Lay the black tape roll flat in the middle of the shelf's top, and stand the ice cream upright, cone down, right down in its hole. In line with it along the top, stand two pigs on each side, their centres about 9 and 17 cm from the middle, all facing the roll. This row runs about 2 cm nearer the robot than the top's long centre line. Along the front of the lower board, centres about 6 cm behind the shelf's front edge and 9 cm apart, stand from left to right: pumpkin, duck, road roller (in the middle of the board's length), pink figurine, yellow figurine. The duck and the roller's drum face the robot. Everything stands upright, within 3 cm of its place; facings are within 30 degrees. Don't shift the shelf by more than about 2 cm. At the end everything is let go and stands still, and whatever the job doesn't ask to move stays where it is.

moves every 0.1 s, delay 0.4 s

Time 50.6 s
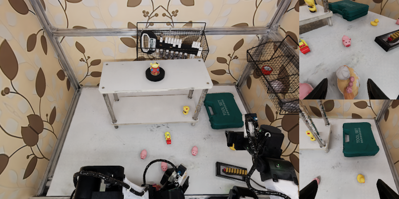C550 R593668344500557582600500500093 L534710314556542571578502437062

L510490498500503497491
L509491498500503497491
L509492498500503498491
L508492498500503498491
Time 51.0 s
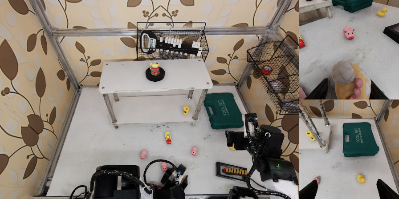C550 R593668344500557582600500500093 L534716317555543572578504438059

L508493498500503498491
L508493498500503498491
L507493498499503498495
L506493499500502498495
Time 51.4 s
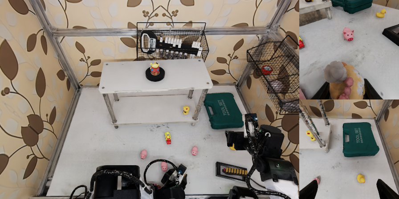C550 R593668344500557582600500500093 L535716317555543572578503438045

L504480500500501494495
L502466500501500490506
L487456516500490489500
L470456531500481490500
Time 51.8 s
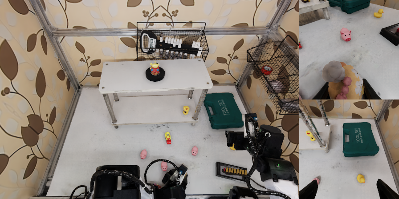C550 R593668344500557582600500500093 L536716316557543570576503436045

L449469551499470495500
L436483561498463500500
L430491563498461502500
L432490562498462502500
